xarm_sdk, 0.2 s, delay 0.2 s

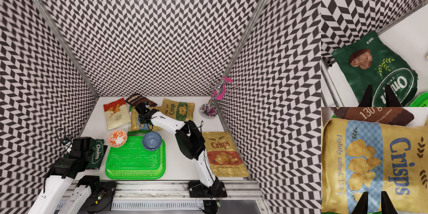R 419 52 98, 54 17 -82, 18 -98 -9, 18. L 167 401 148, 45 59 -67, 80 -60 0, 19. Camera -45 -55 793, 64 1 -77, 0 -100 -1
right.set_servo_cartesian([419.3, 52.3, 98.5, -174.1, -34.4, 7.1])
right.set_gripper_position(168)
left.set_servo_cartesian([167.3, 401.0, 147.8, 180.0, -47.9, 52.9])
left.set_gripper_position(179)

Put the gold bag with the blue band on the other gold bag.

right.set_servo_cartesian([417.6, 51.2, 93.4, -174.6, -33.7, 7.5])
right.set_gripper_position(175)
left.set_servo_cartesian([167.4, 400.9, 147.6, 180.0, -47.9, 52.8])
left.set_gripper_position(201)
